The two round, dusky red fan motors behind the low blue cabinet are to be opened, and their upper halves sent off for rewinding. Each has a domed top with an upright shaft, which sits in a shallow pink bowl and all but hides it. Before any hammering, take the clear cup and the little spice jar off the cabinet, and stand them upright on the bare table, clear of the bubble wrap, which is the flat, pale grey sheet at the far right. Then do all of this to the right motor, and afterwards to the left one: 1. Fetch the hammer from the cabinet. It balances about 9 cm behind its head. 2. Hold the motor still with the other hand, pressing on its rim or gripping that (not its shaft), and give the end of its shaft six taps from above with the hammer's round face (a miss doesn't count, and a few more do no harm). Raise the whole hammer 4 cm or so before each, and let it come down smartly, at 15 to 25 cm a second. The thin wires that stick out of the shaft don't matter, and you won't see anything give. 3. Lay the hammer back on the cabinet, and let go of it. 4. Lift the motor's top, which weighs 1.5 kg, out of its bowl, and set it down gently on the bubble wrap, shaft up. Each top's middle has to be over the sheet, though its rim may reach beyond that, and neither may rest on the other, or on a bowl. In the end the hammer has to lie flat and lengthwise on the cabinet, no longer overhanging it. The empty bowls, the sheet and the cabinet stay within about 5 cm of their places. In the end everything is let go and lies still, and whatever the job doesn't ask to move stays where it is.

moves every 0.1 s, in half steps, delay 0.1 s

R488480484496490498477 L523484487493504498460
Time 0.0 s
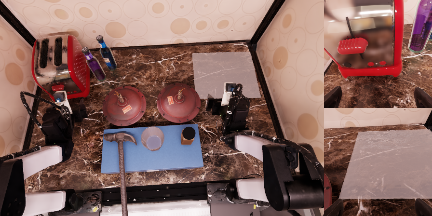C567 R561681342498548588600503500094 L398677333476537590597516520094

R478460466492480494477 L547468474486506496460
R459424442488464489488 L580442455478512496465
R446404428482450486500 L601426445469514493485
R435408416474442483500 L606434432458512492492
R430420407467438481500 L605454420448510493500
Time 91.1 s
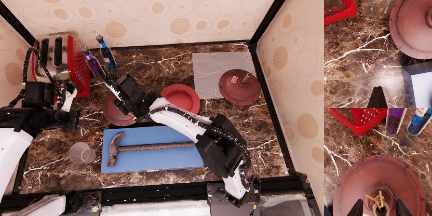C567 R454672334446572543563501578044 L418660308505593535599500485000

R491508508
R495504507
R498502504
R498500504
R498500504
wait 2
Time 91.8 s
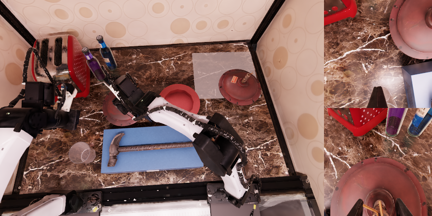C567 R453673335446572544563501577044 L418660308505593535599500485000

hold
hold
hold
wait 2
R499500499500500500460
R500500500500500500460
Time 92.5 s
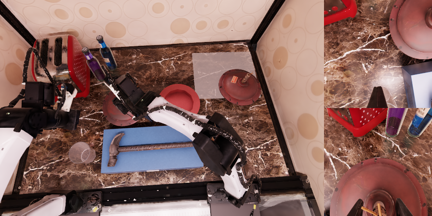C567 R452673335446572543563501578023 L418660308505593535599500485000

R500500500500500500477
R500500500500500500485
R500500500500500500485
R500500500500500500485
R496482504
R488466508
R484448512
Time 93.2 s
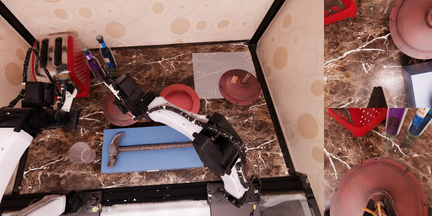C567 R452673335446573543563501578015 L418660308505593535599500485000

R481434514
R478418517504500504490
R476402518507500507490
R475386520509500510490
R472372522512502513490
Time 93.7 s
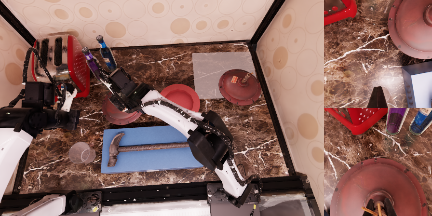C567 R450672337452579538563501578015 L418660308505593535599500485000

R475374520516502518490
R478378517519502521490
R481382517521502524490
R482382519521502524490
R480382520521502524490
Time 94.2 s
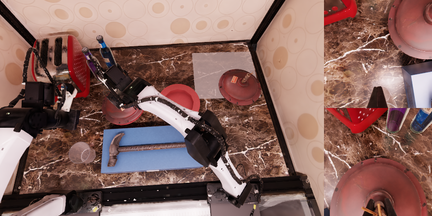C567 R450671338454581536563501578015 L418660308505593535599500485000

R480382520521502524490
R479384519521502524490
R479392519520500525490
R478394520520500525490
R479394521523500525490
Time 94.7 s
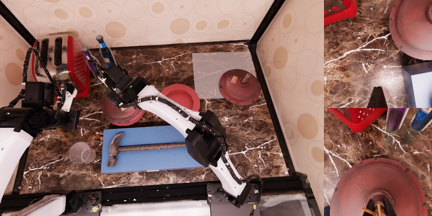C567 R450670337455582535563501577015 L418660308505593535599500485000

R476398518521500524490
R479406519521500524490
R479416519519500521490
R482434519516500518490
R482460516512500513490
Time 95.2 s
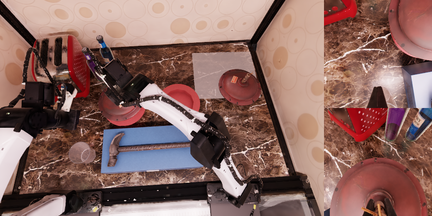C567 R449659338450577540563501577015 L418660308505593535599500485000

R485488513508500509490
R487506512505500506490
R488510511
R488510511
R514510525504506504490
R539510540504512504490
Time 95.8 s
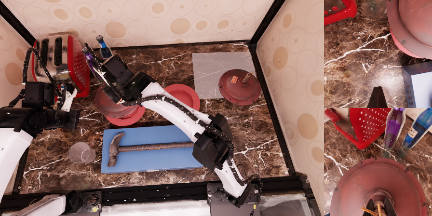C567 R449656339448575542563501577015 L418660308505593535599500485000

R562506552504516504490
R554488548505514506490
R556464554509516510490
R554450554515516514490
R559448552513516515490
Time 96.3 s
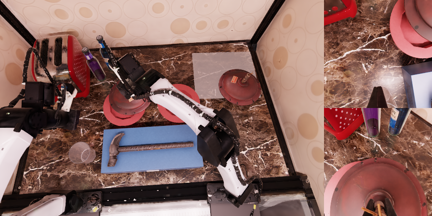C567 R463663347456578544572500570015 L418660308505593535599500485000

R535456536512510513490
R536468537511510512490
R543478542509512510490
R555486547508514509490
R539486535507510507490
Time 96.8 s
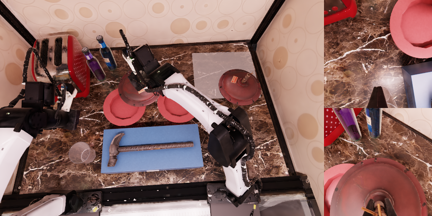C567 R474659353459577549577500564015 L418660308505593535599500485000

R547482544508512509490
R553476547511514509490
R562474552511516509490
R540474539511510509490
R544476544511512509490
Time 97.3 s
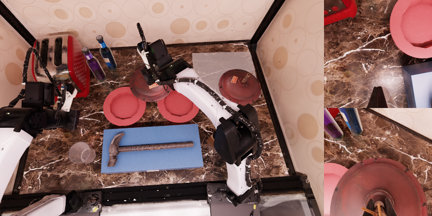C567 R487660361465577553583500555015 L418660308505593535599500485000

R548478545511512509490
R560482549511514509490
R539482538509510508490
R546480542511510506490
R550480547511512506490
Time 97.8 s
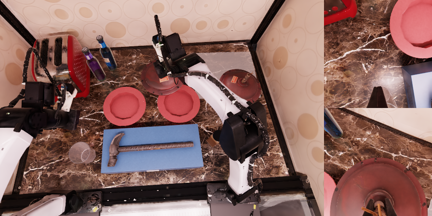C567 R499660368470577556588500547015 L418660308505593535599500485000

R561480553511514506490
R540480542511510506490
R545482548511510506490
R549482552511512506490
R559484560511514506490
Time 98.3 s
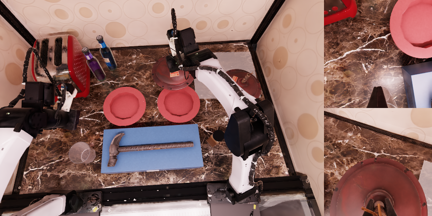C567 R511660374475577559592500538015 L418660308505593535599500485000

R535484549512508505490
R542484556512510505490
R547488562512512505490
R558490571512514505490
R536496562510508505490
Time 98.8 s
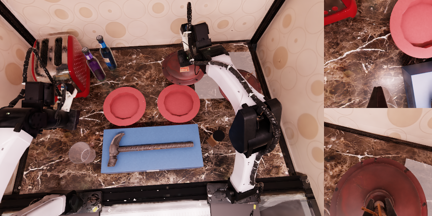C567 R523657380480575563596500530015 L418660308505593535599500485000

R543514563505510503490
R549534564501512501490
R558548568499514501490
R539550553497508500490
R545554554497510500490
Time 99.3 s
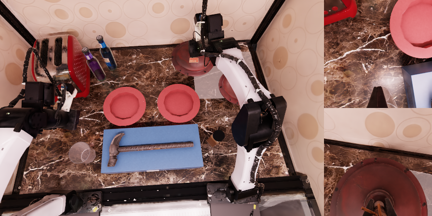C567 R535656389486573567598500521015 L418660308505593535599500485000

R549554555500510500490
R557554564503512500490
R539570559504510502490
R527580551505506503490
R509582543507502502490
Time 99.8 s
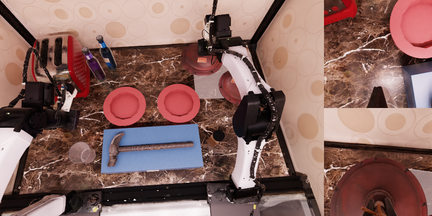C567 R546663393491575565599500513015 L418660308505593535599500485000

R501582537508500503490
R494580532507500502490
R488580529
R490576528
R489568526
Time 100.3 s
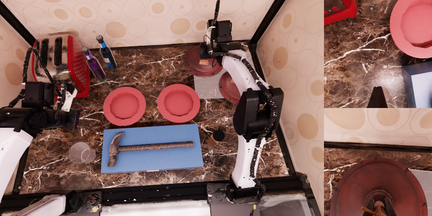C567 R548670395493574566599500511015 L418660308505593535599500485000

R489564526505498503490
R487562525505498503490
R489558523505498503490
R489562523
R490566522
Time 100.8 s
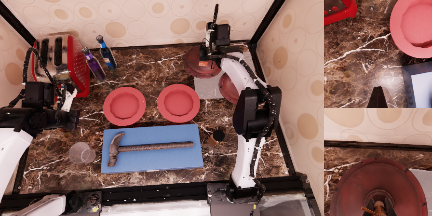C567 R548672395493574567599500511015 L418660308505593535599500485000

R490564522
R489560521
R490554519
R490550519
R490548519
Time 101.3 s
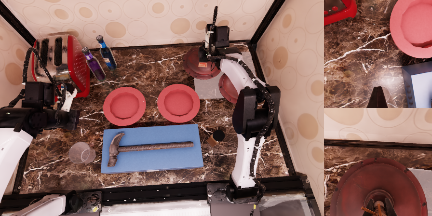C567 R548674396493574567599500511015 L418660308505593535599500485000

R490548519
R490544519
R491530516
R492522512
R493522507
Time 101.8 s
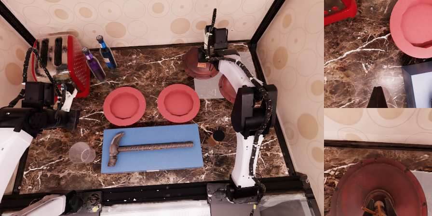C567 R548678398492572569599500511015 L418660308505593535599500485000

R494520503
R496520501
R496518501499498501535 L500500500500500500540
R494518500499498501535 L500500500500500500540
R497526494494500500527 L500500500500500500536
R503560465475500496500 L501500499500500500511
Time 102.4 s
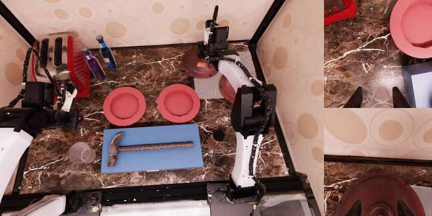C567 R546670404489561579599501513049 L418660308505593535599500485044

R510578454465502494500 L500500500500500500506
R511580452463502495500
R511580452463502495500
R511576455465502494500
R513542437469502495500
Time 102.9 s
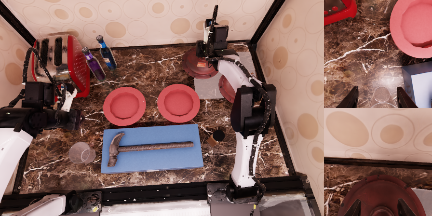C567 R545672403490563577599501513049 L418660308505593535599500485050

R513508421473500494500
R515464406479500497500
R515398406490500498500
R513374427
R511392440
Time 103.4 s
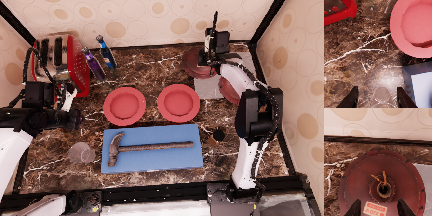C567 R547668390490571570599501513049 L418660308505593535599500485050

R510450454
R508498461487500498500
R508516466486500496500
R507508472489500497500
R507500478490500498500
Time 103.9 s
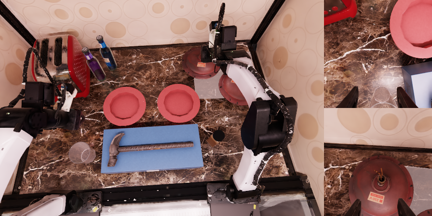C567 R547662387490570571599501513049 L418660308505593535599500485050

R505494479493500498500
R505492482493500498500
R505486488
R505486493
R503488500
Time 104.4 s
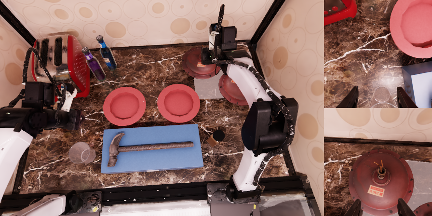C567 R548663384490573568599501513049 L418660308505593535599500485050

R500492503
R500494503
R501494504
R501492504
R500492506
R498494504
R500496503
